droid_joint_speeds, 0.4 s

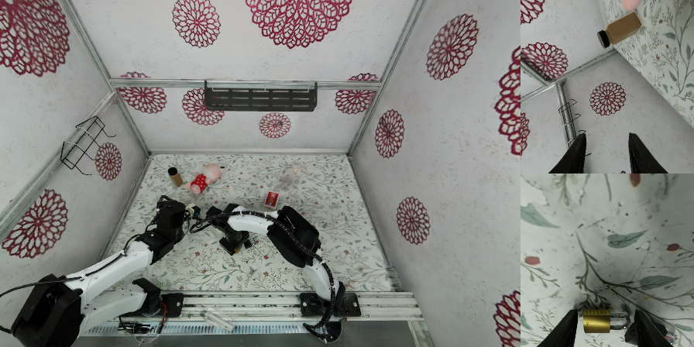R joints 59 123 88 -58 -1 10, 206 33 17, 0 -1 -100, 75 -66 0, 53. L joints -28 62 26 7 -56 91, 306 300 185, 82 50 -26, -43 25 -87, 39. Camera -135 -57 878, 65 -1 -76, 0 -100 1

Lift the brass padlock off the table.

[0.00, -0.05, -0.11, 0.05, 0.00, 0.00, 0.44, 0.00, 0.00, 0.00, 0.00, 0.00, 0.00, 0.58]
